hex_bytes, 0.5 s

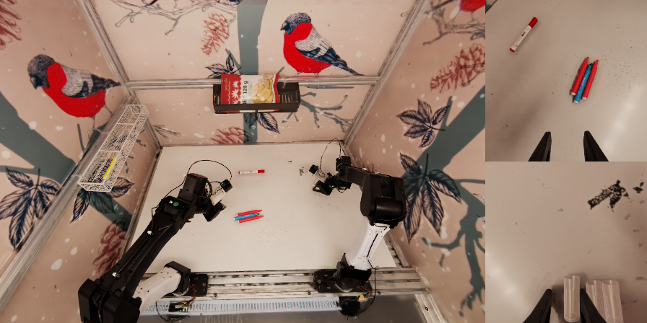R 367 867 539, -38 87 31, 64 0 77, 28. L -93 689 355, 47 78 42, 58 9 -81, 30. Camera 881, -1 77 64, 100 1 0

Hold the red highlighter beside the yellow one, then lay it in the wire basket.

800800800800800800B177E6B18D19566803A28AC8
